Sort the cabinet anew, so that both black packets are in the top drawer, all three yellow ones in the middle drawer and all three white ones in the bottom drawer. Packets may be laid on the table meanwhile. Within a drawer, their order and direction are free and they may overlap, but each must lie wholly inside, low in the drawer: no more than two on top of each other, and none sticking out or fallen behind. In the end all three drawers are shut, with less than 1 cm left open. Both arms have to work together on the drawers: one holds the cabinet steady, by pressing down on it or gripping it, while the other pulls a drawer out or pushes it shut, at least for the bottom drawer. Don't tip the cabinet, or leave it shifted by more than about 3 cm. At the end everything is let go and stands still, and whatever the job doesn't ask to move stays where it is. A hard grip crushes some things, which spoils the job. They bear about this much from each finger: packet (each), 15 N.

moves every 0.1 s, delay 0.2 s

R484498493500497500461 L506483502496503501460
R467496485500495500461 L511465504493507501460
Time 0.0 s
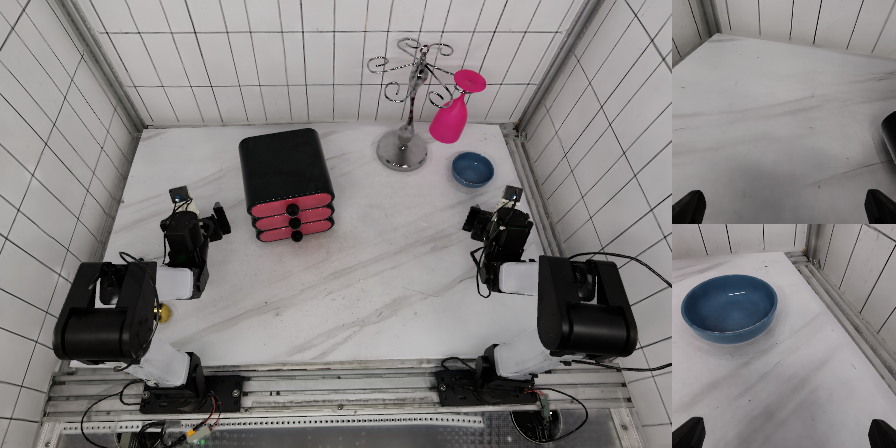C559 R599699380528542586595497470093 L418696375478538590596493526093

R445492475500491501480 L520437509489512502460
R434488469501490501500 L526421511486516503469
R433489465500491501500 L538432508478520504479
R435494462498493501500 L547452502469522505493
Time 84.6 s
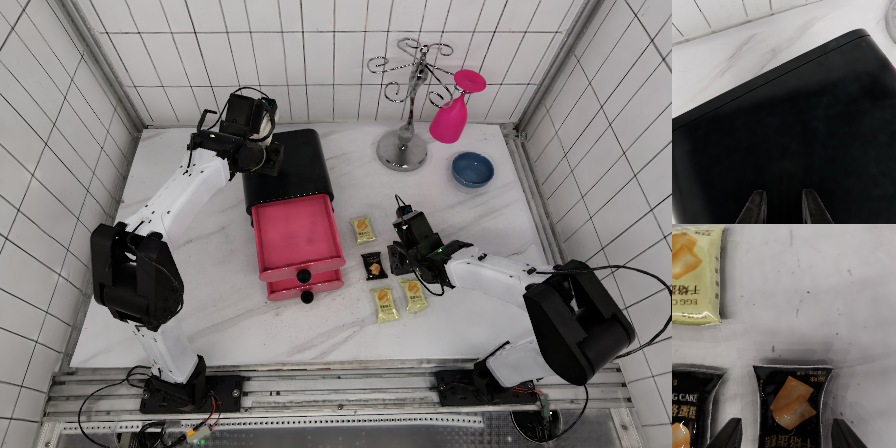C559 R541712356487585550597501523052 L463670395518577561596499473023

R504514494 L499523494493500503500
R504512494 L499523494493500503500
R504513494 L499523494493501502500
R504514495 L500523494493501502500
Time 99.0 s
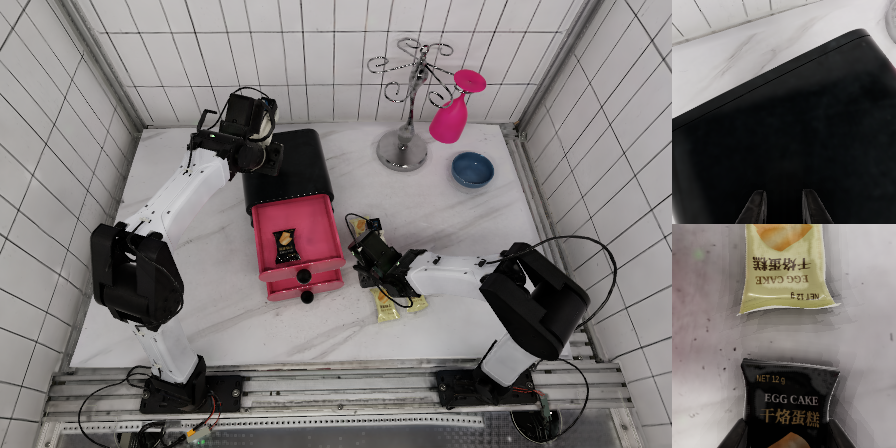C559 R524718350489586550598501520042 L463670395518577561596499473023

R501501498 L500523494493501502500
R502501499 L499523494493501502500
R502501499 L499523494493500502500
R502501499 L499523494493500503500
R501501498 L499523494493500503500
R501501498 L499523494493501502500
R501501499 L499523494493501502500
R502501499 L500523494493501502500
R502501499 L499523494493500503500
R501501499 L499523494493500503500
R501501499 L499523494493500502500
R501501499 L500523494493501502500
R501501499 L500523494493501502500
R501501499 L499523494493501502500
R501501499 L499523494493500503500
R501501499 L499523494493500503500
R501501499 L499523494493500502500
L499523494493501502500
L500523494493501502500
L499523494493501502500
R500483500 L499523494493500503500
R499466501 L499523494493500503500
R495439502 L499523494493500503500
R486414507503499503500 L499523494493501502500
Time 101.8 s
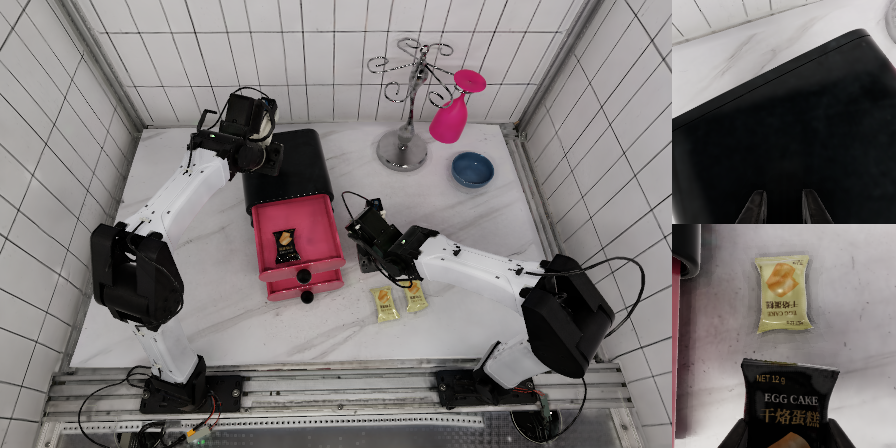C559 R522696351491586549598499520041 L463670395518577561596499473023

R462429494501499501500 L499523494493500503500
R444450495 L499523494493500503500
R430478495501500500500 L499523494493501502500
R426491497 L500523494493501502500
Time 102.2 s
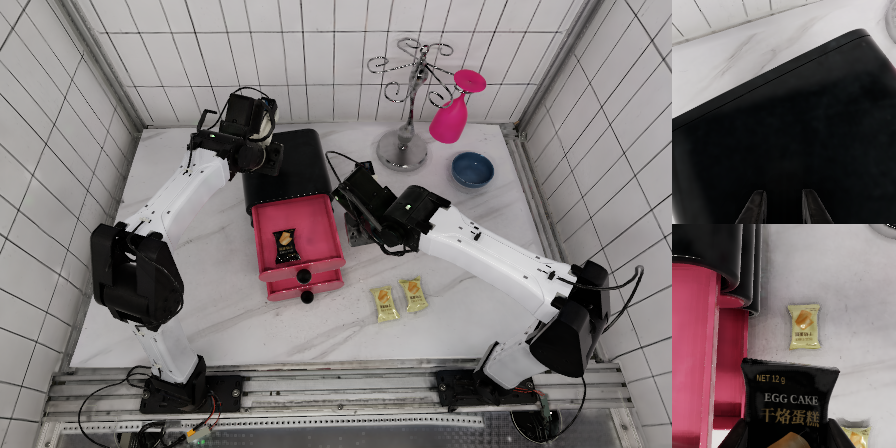C559 R510667351488585551597500523041 L463670395518577561596499473023

R446508499503503503500 L500523494493501502500
R463519501504504505500 L499523494493501502500
R483524501503504506500 L499523494493500503500
R486523505503503508500 L499523494493500503500
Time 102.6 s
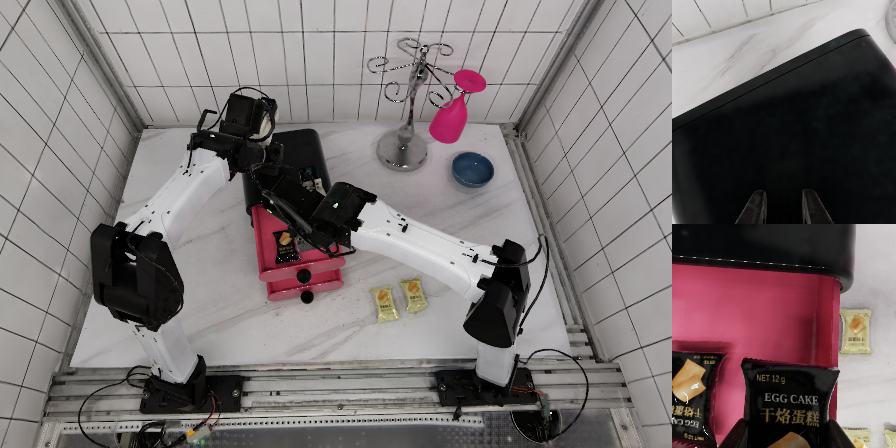C559 R492672348492587549597495525041 L463670395518577561596499473023

R484516506503502509500 L499523494493500502500
R482506506503501510500 L500523494493501502500
R483497505503501509500 L500523494493501502500
R485495504502501508500 L499523494493501502500
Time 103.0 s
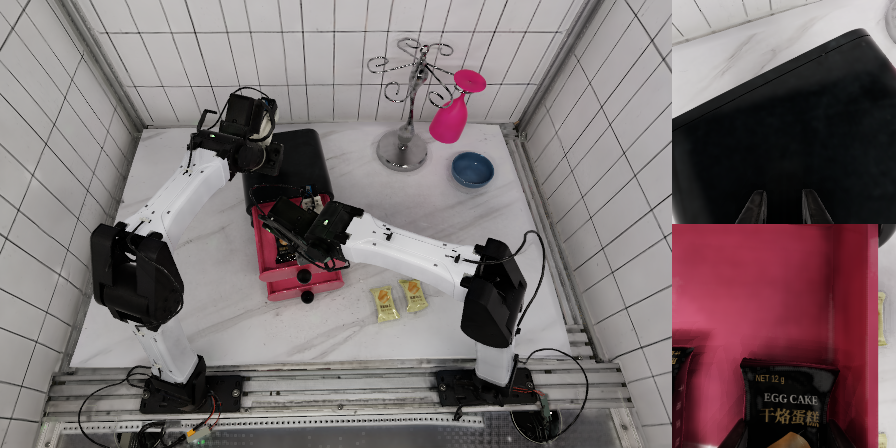C559 R492683348495588548597493523041 L463670395518577561596499473023

R487495502501500507500 L499523494493500503500
R487495502501500506500 L499523494493500503500
R487495502501500506500 L499523494493500503500
R487495502501500506500 L500523494493501502500
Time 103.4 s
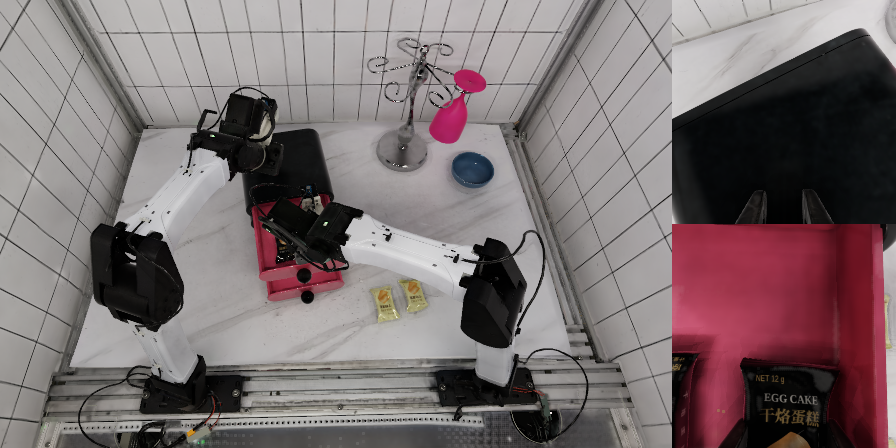C559 R492684348494587549598495521041 L463670395518577561596499473023

R488495502501499506500 L500523494493501502500
R489495501501499505500 L500523494493501502500
R492495501501499504500 L499523494493501502500
R495495500 L499523494493500503500
R497496500 L499523494493500503500
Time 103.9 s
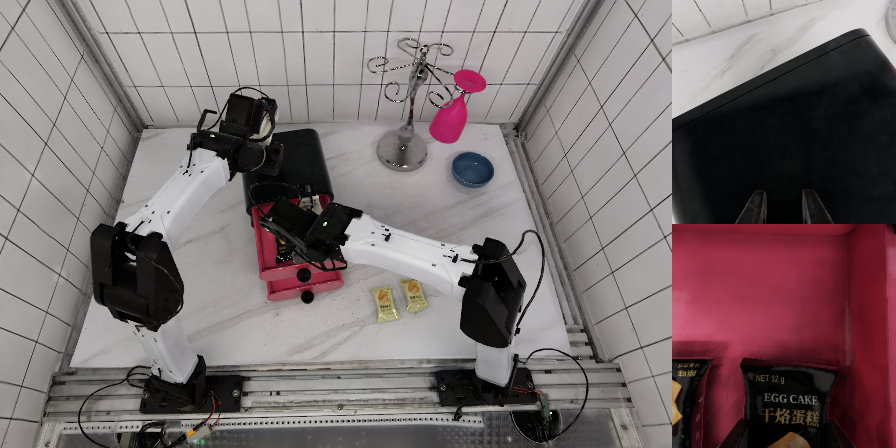C559 R489683349490587549598499521041 L463670395518577561596499473023

R498496500 L499523494493500502500
R499496501 L500523494493501502500
R500497501 L500523494493501502500
R500497501 L499523494493501502500
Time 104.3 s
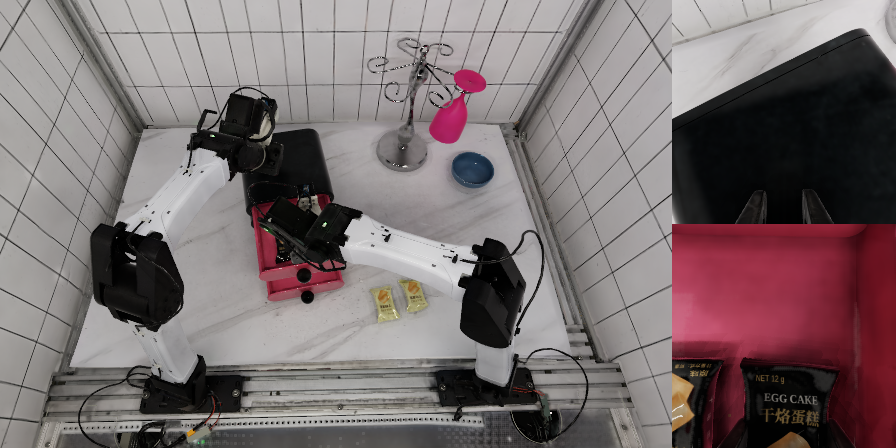C559 R489683348489586549598500522041 L463670395518577561596499473023

R500497501 L499523494493500503500
R500497501 L499523494493500503500
R500497501 L499523494493500503500
R501499500 L499523494493501502500
L500523494493501502500
L500523494493501502500
R501500500500500500507 L499523494493501502500
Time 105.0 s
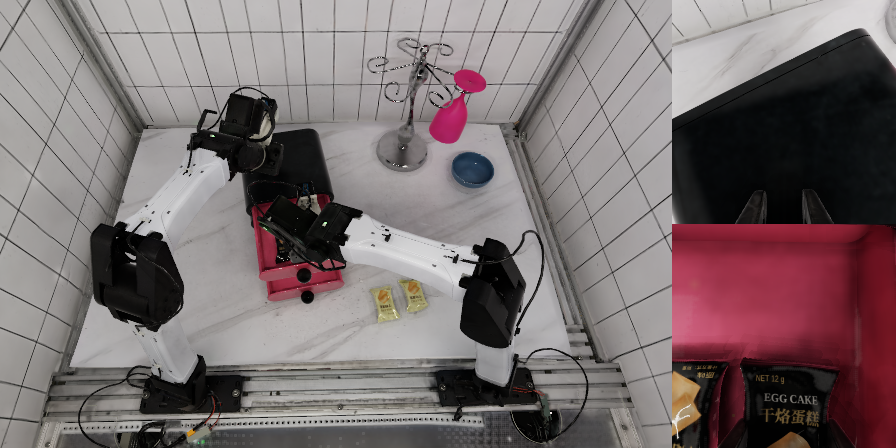C559 R488683349489586550598500522041 L463670395518577561596499473023

R501500500500500500507 L499523494493500503500
R501499500500500500505 L499523494493500503500
L499523494493500503500
R501484497 L500523494493501502500
R501470494 L500523494493501502500
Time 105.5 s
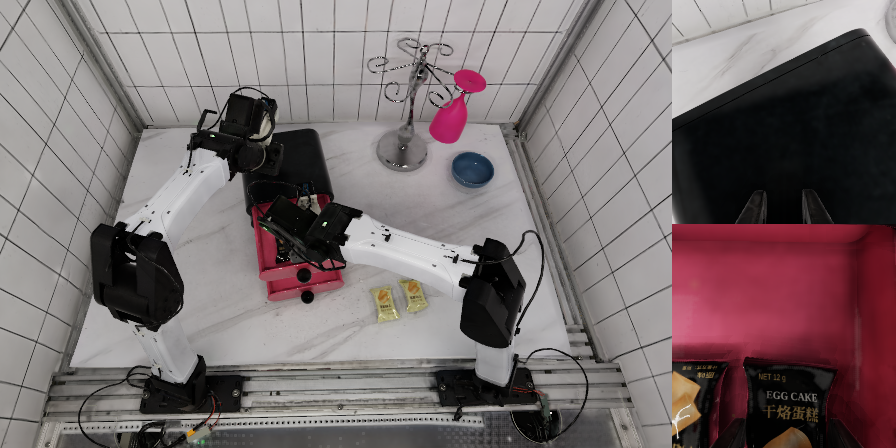C559 R488683349489586550598500522048 L463670395518577561596499473023

R499457478505500501500 L500523494493501502500
R499454461510500501500 L499523494493501502500
R501473444519501501500 L499523494493500503500
R503485441526503503500 L499523494493500503500
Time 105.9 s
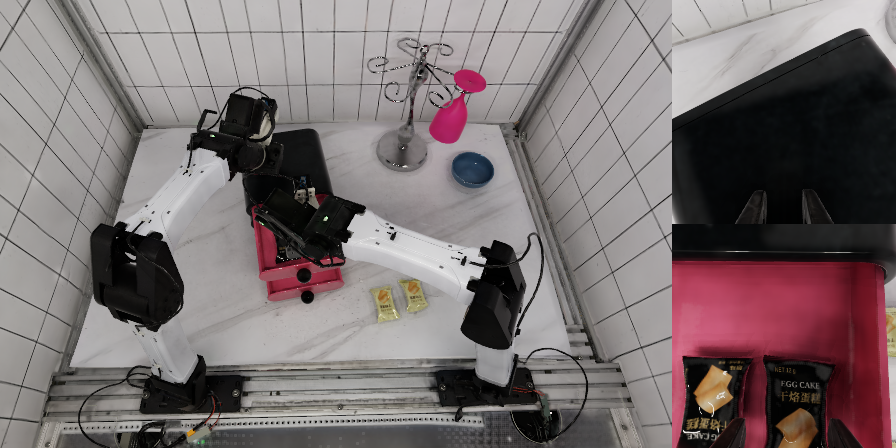C559 R486674346486584552597502523048 L463670395518577561596499473023

R506506460531505504500 L499523494493500503500
R501516483534507507500 L499523494493501502500
R498518503533508509500 L500523494493501502500
R496512512530508512500 L500523494493501502500
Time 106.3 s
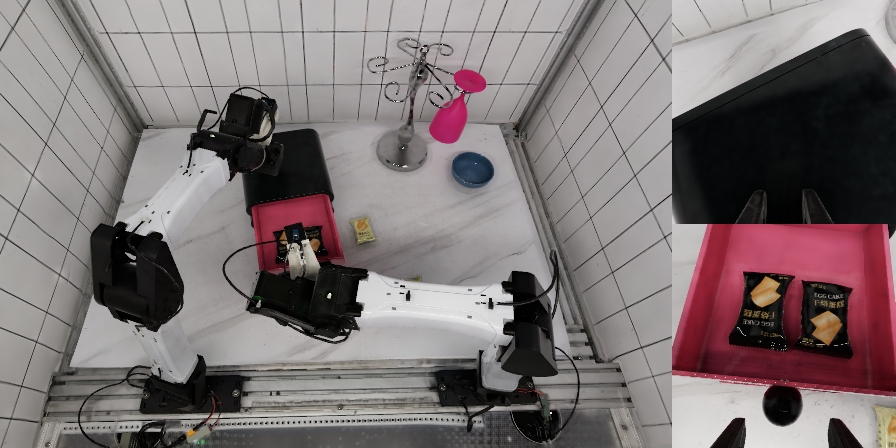C559 R486675323481569570595496530048 L463670395518577561596499473023

R493502513525506512500 L499523494493501502500
R493498509520504511500 L499523494493500503500
R494495507514503507500 L499523494493500503500
R497496505509503504500 L499523494493500503500
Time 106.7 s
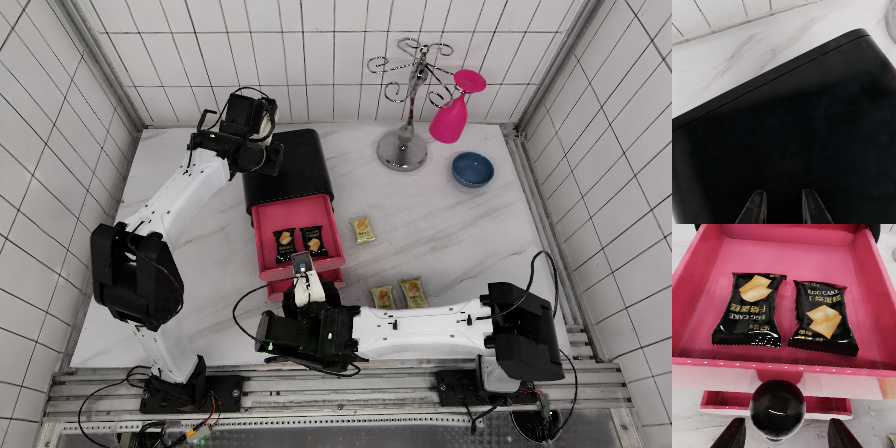C559 R486681325480552583597497525048 L463670395518577561596499473023

R499497504506502501500 L500523494493501502500
R502500502504502499500 L500523494493501502500
R502502502504501498500 L500523494493501502500
R503503501503501497500 L499523494493501502500
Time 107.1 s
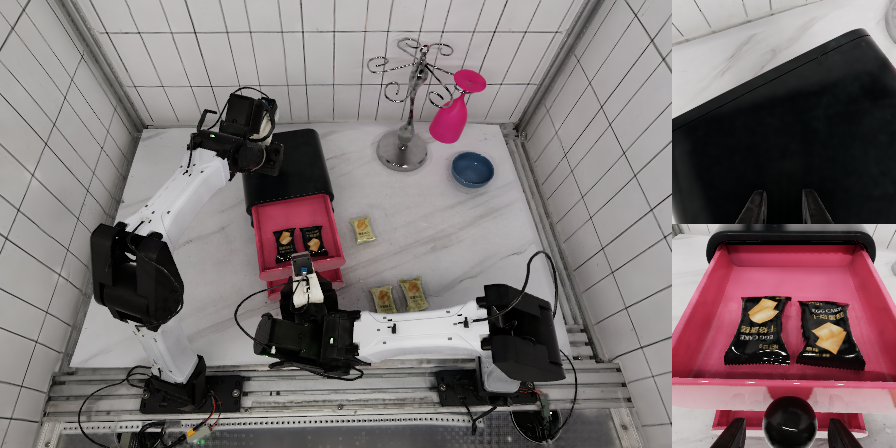C559 R485679326478545587597503523048 L463670395518577561596499473023

R503504501503501497500 L499523494493500502500
R503505500502501497500 L499523494493500503500
R502505500 L499523494493500503500
R501503500 L499523494493501502500
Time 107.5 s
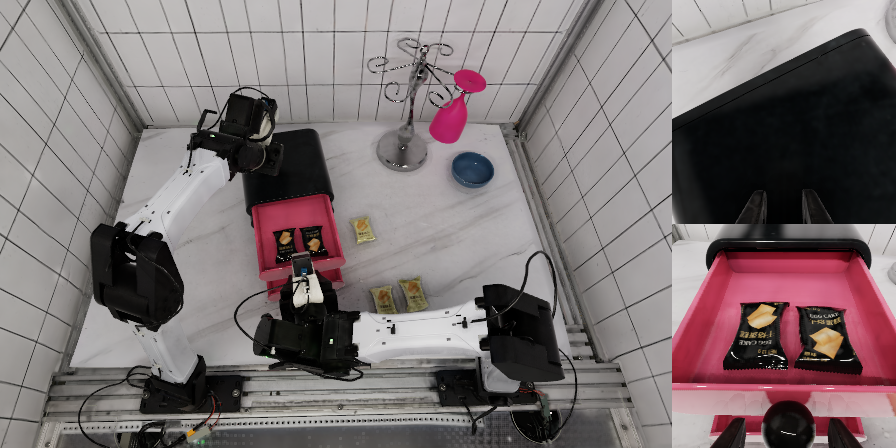C559 R485679327479543588597501522048 L463670395518577561596499473023

L500523494493501502500
L500523494493501502500
L499523494493500503500
R497499507499500502518 L499523494493500503500
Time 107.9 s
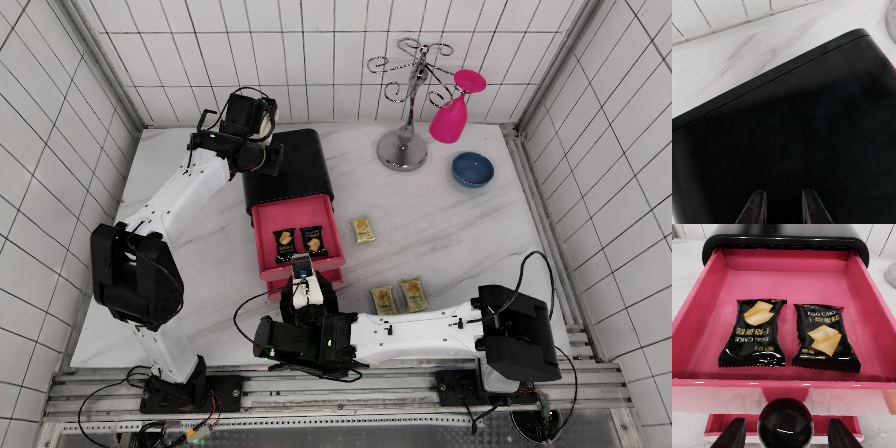C559 R485679327480542588598500522048 L463670395518577561596499473023

R494498515500500503518 L499523494493500502500
R490497529503500505509 L500523494493501502500
R488496540506500506500 L500523494493501502500
R487496550510499506500 L499523494493501502500
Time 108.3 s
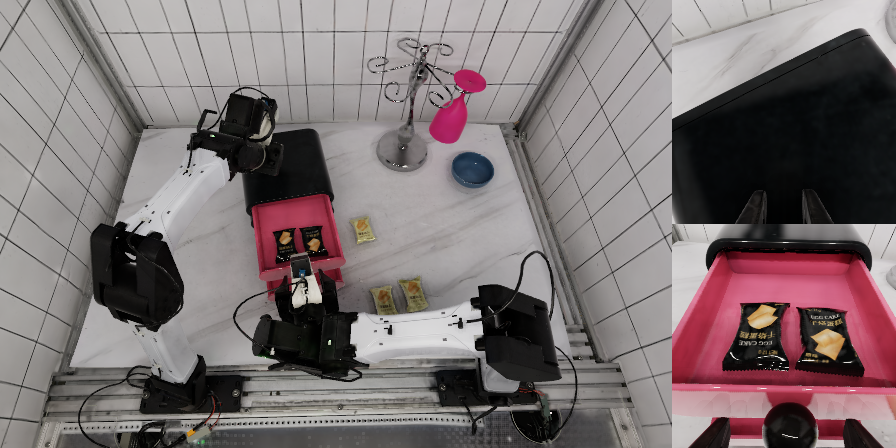C559 R484679328479541589597501522065 L463670395518577561596499473023

R484493556513498507500 L499523494493500503500
R482491559514497506500 L499523494493500503500
R481488560514497506500 L499523494493500503500
R482487553512496505500 L500523494493501502500
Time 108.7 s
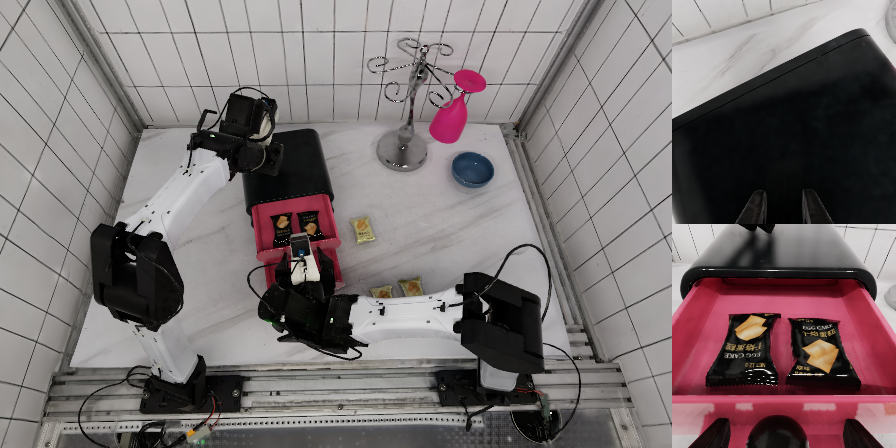C559 R483681343481532593598500520065 L463670395518577561596499473023

R483487547511496504500 L500523494493501502500
R483485539508495504500 L500523494493501502500
R482483536506495505500 L499523494493501502500
R483481530505495506500 L499523494493501502500
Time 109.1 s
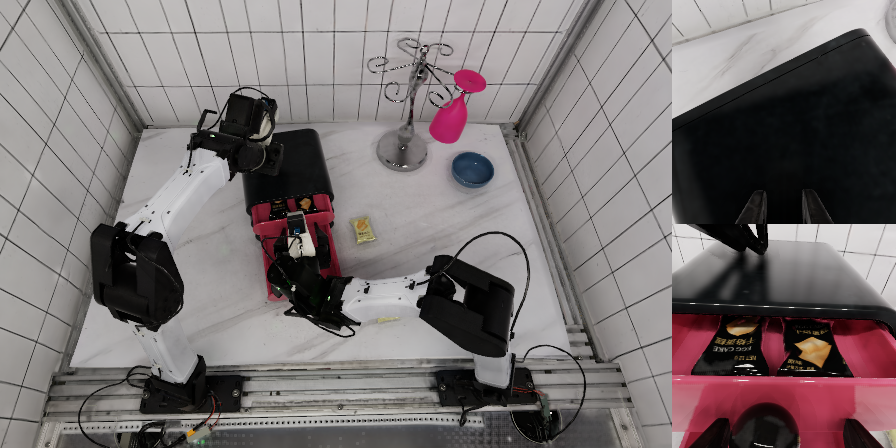C559 R480683358482523596598496519065 L463670395518577561596499473023

R485482525504495506500 L499523494493500503500
R487485516503496506500 L499523494493500503500
R489486511502496506500 L499523494493500503500
R490487508502496506500 L500523494493501502500
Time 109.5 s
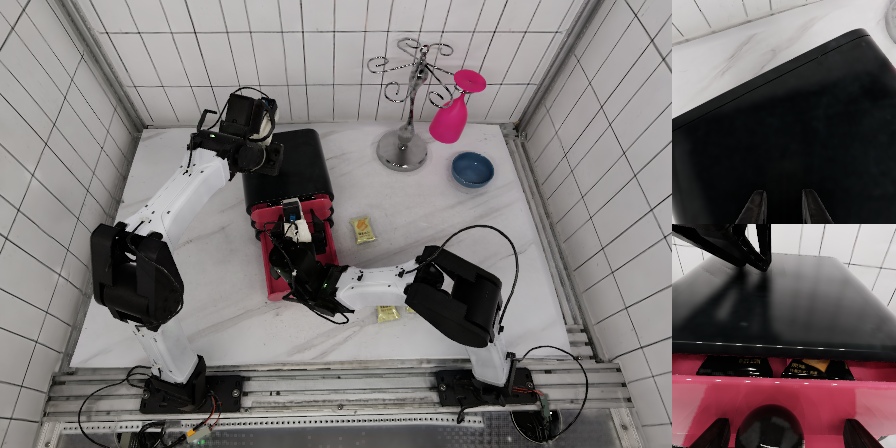C559 R478683365481520596598495520065 L463670395518577561596499473023

R491487508502497506500 L500523494493501502500
R491487508502497506500 L500523494493501502500
R492488508502497506500 L499523494493501502500
R493489507501498505500 L499523494493500503500
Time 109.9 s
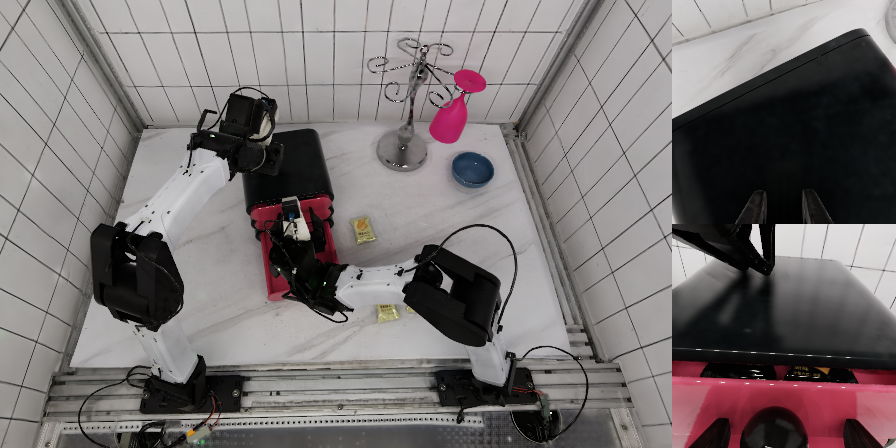C559 R477682366480520596598496521065 L463670395518577561596499473023

R496493504501498503500 L499523494493500503500
R497496502 L499523494493500502500
L499523494493501502500
L500523494493501502500
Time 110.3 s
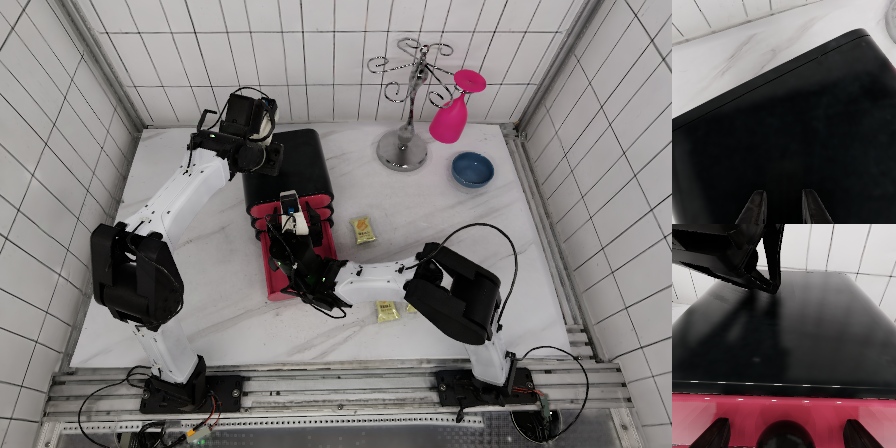C559 R475679368477518596597499523065 L463670395518577561596499473023

R500501501 L499523494493501502500
R500502503 L499523494493500503500
R500502505 L499523494493500503500
R500502507 L499523494493501503500
R500500500 L500523494493501502500
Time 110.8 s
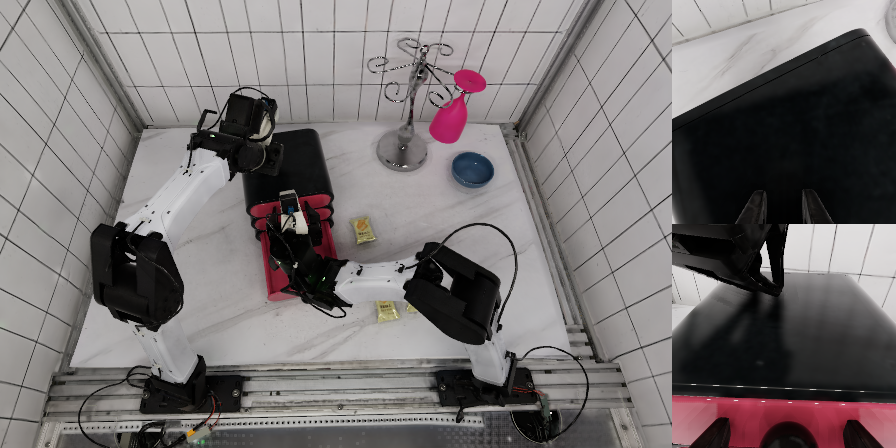C559 R475679368477518596597500524065 L463670395518577561596499474023

L500523494493501502500
L499523494493501502500
L499523494493501502500
R503506487498500500495 L499523494493501502500
R505513474497500500495 L499523494493501502500
R507531473496500499500 L499523494493501502500
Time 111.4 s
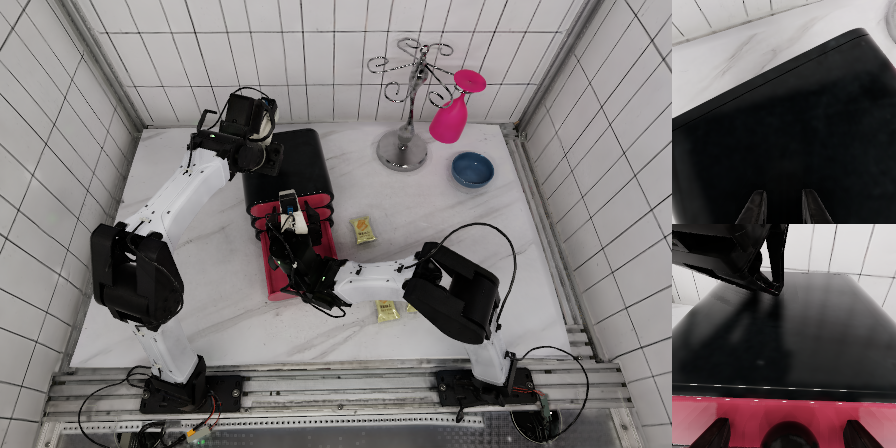C559 R475679368477518596597499524064 L463670395517577561596499474023

R507542477 L499523494493501502500
R504536493 L499523494493501502500
R502533507500503502500 L499523494493501502500
R502522511500503502500 L499523494493501502500
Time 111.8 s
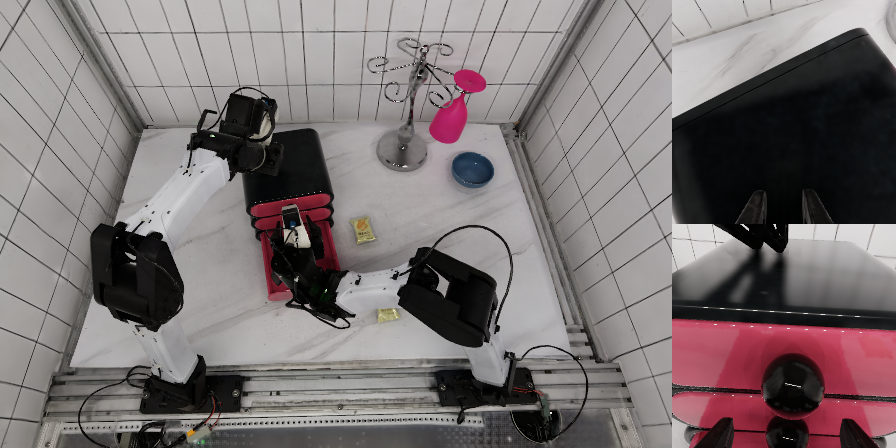C559 R476689363476521595597498525061 L463670395517577561596499474023

R501508513501502503500 L499523494493501502500
R499495511501502504500 L499523494493501502500
R497492506501501504500 L499523494493501502500
R497496500 L499523494493501502500
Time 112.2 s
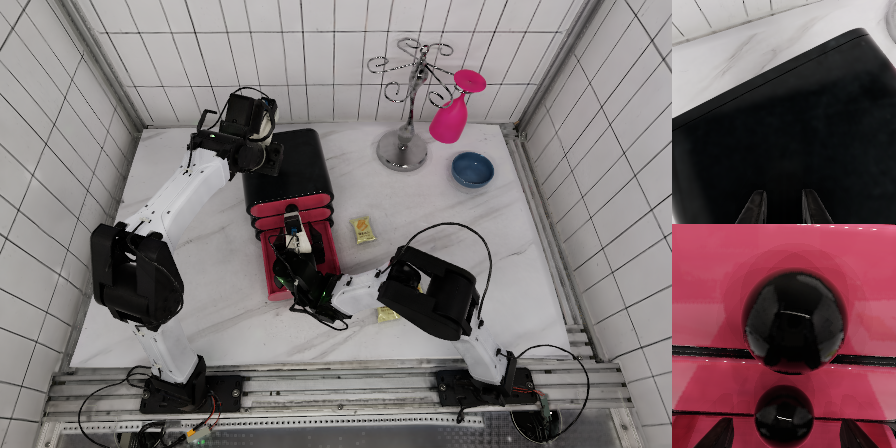C559 R476696366478522595597497523061 L463670395517577561596499474023

R499501498 L499523494493501502500
R499501498 L499523494493501502500
R499501498 L499523494493501502500
L499523494493501502500
L499523494493501502500
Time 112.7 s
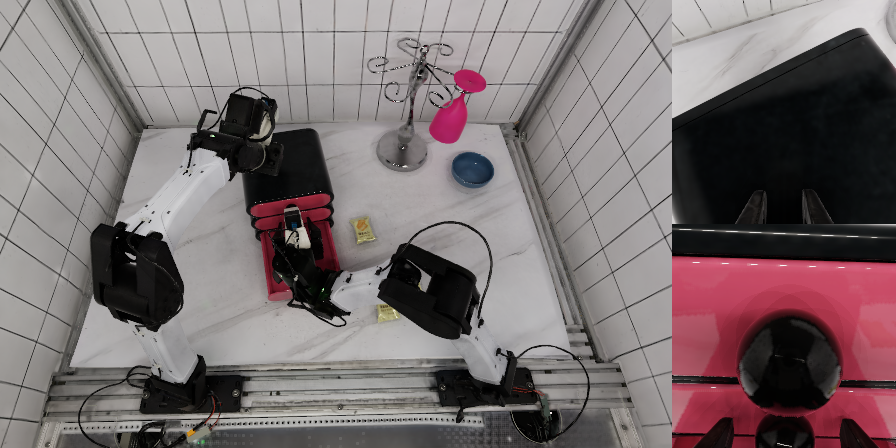C559 R476695367478521595597499523061 L463670395517577561596499474023

L499523494493501502500
L499523494493501502500
L499523494493501502500
L499523494493501502500
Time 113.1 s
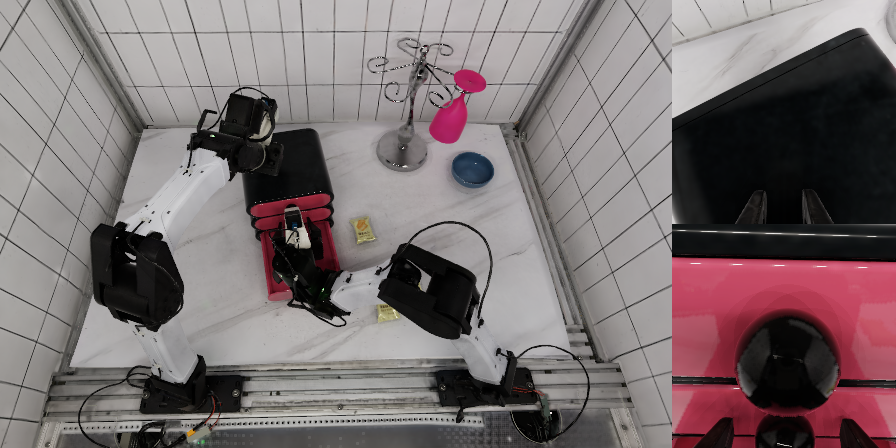C559 R476695367478521595597500523061 L463670395517577561596499474023

L499523494493501502500
R501501500500500500495 L499523494493501502500
R500501500500500500495 L499523494493501502500
R500501500500500500490 L499523494493501502500
R500501500500500500490 L499523494493501502500
R500501500500500500490 L499523494493501502500
R500500500500500500490 L499523494493501502500
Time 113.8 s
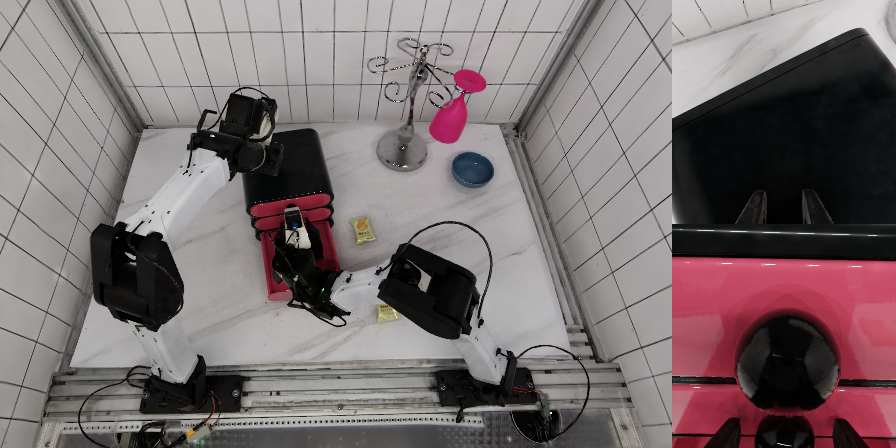C559 R476695367478521595597500523051 L463670395517577561596499474023

R500500500501500500490 L499523494493501502500
R500500500501500500490 L499523494493501502500
R503500486499500499490 L499523494493501502500
R506500471498500499490 L499523494493501502500
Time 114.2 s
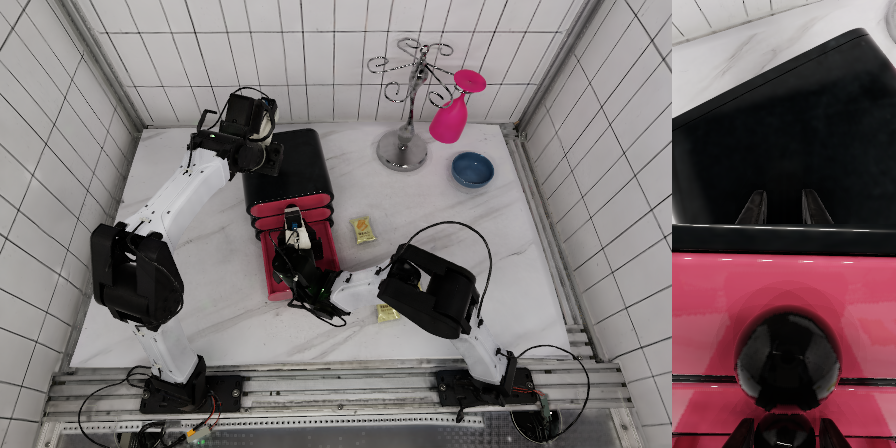C559 R476695367478521595597500523035 L463670395517577561596499474023

R509500455496500498490 L499523494493501502500
R511500444495500498495 L499523494493501502500
R512500441495500498495 L499523494493501502500
R513500441496499498495 L499523494493501502500
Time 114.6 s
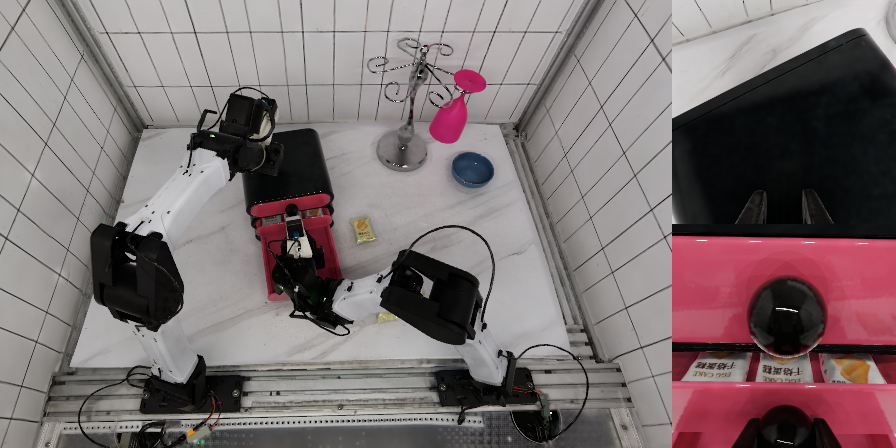C559 R478695358479522595598501522030 L463670395517577561596499474023

R513500443496499498505 L499523494493501502500
R512500445497499498500 L500523494493501502500
R511500452497499498500 L500523494493501502500
R511500459497499498500 L500523494493501502500
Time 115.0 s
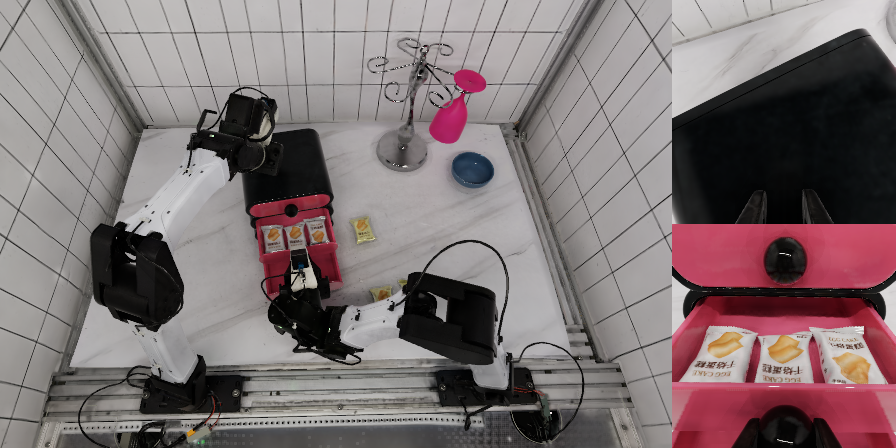C559 R481695343479524595598501521030 L463670395517577561596499474023

R509500469498498498500 L500523494493501502500
R508500476498498498500 L500523494493501502500
R507500484498498498500 L500523494493501502500
R506500489498498498500 L500523494493501502500
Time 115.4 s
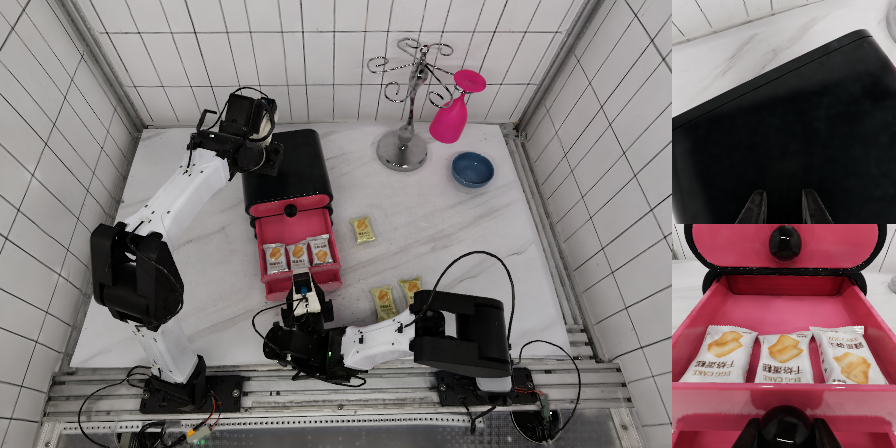C559 R483695332480525595598501521030 L462670395517577561596499474023

R505500493498498498500 L500523494493501502500
R505500495498498498500 L500523494493501502500
R505500495498498498500 L500523494493501502500
R505500495498498498500 L500523494493501502500
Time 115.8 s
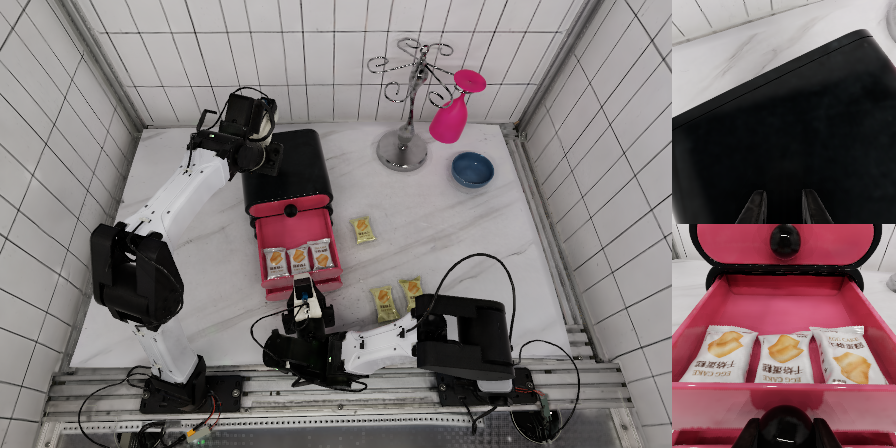C559 R483695330480525595598501521030 L462670395517577561596499474023

R504500496498498498500 L500523494493501502500
R503500497 L500523494493501502500
R502500499 L500523494493501503500
L500523494493501503500
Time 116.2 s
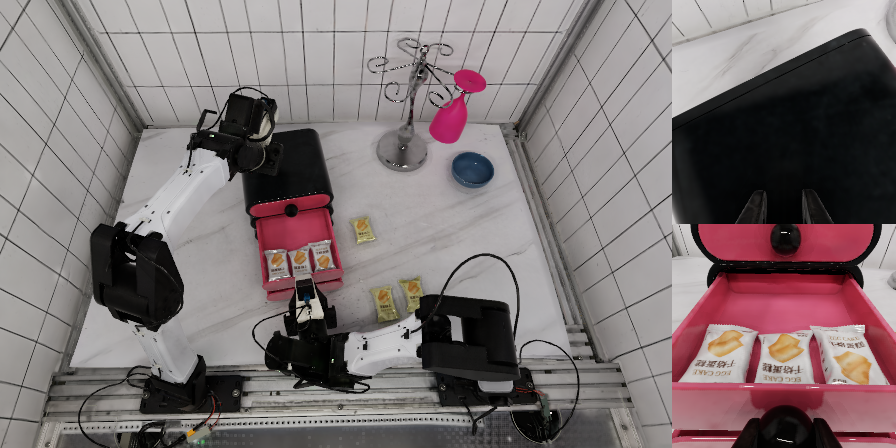C559 R484695329479526594598501522030 L463670395517577561596499474023

L500523494493501503500
L500523494493501502500
L500523494493501502500
R500499500500500499514 L500523494493501503500
R500499500500500499514 L499523494493501503500
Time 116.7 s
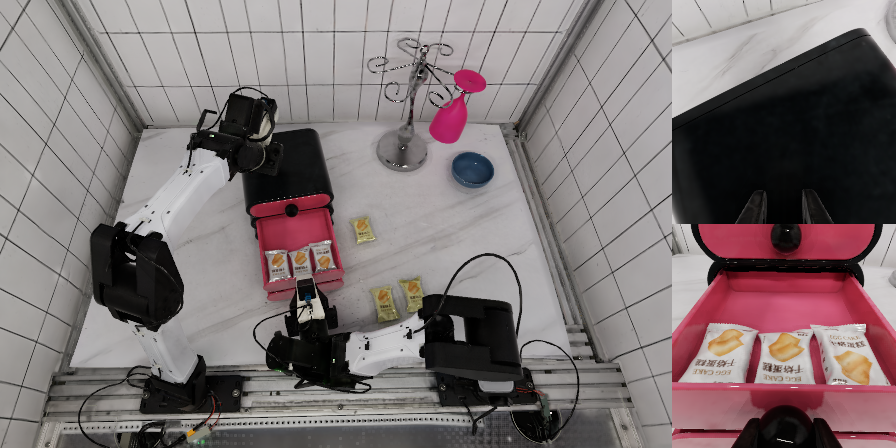C559 R485695328478527594597501522030 L463670395517577561596499474023

R500499500501500500509 L499523494493501503500
R499496500 L500523494493501502500
R498486498490501501500 L500523494493501502500
R498474496479502500500 L500523494493501503500
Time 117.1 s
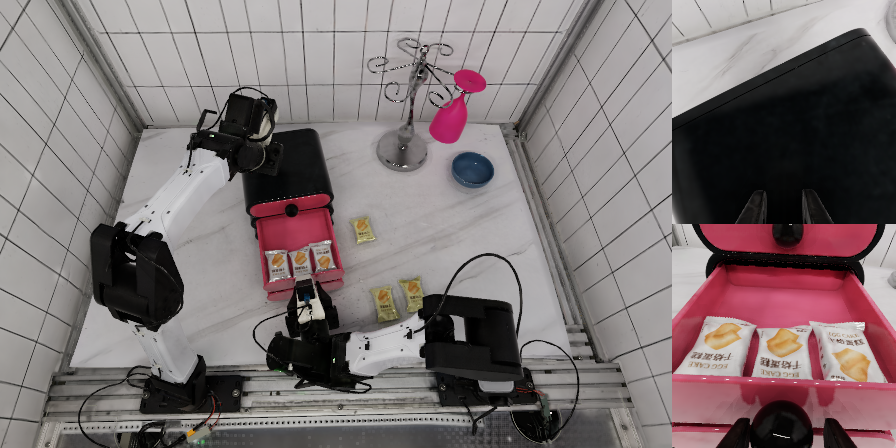C559 R486696328479528594597496523043 L463670395517577561596499474023

R497464501464502498500 L499523494493501503500
R502464506454503494500 L499523494493501503500
R511487515450502487500 L500523494493501502500
R516509517450500482500 L500523494493501502500
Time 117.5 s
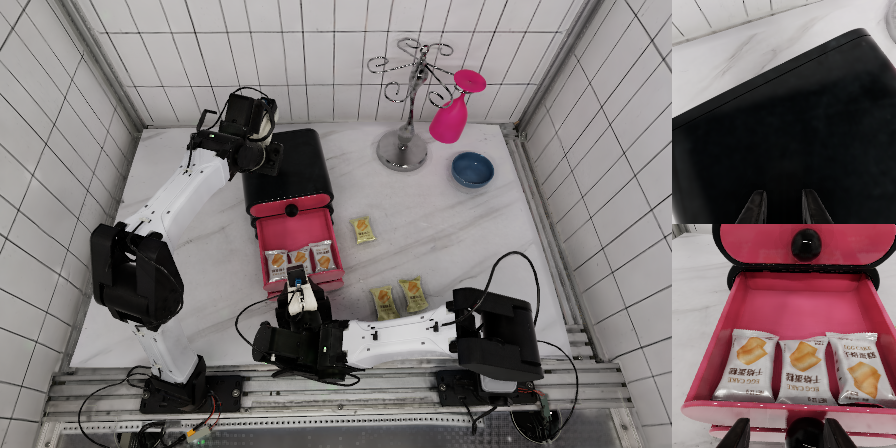C559 R480685327476545586597504525043 L463670395517577561596499474023

R516528512455498481500 L500523494493501503500
R511539509459496482500 L499523494493501503500
R509537503467495485500 L499523494493501503500
R506527501475496489500 L500523494493501502500
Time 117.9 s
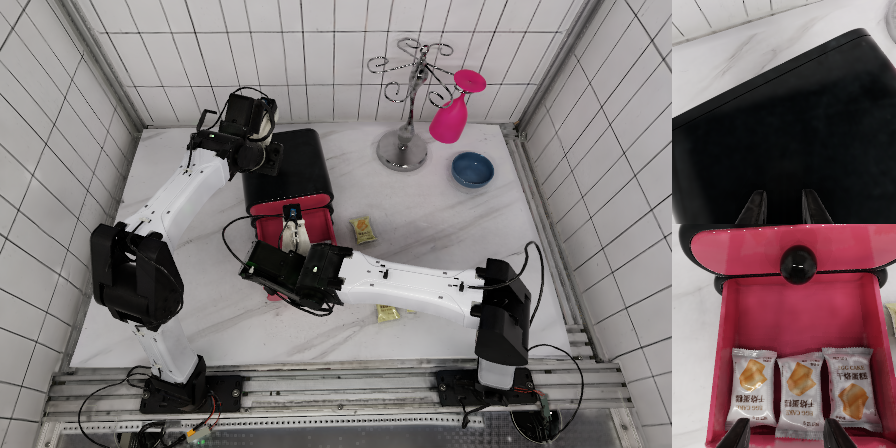C559 R480677337482578560598507520043 L463670395517577561596499474023

R504517498484497493500 L500523494493501502500
R502512497490498496500 L500523494493501503500
R502511498494499497500 L499523494493501503500
R501510502496500497500 L499523494493501503500
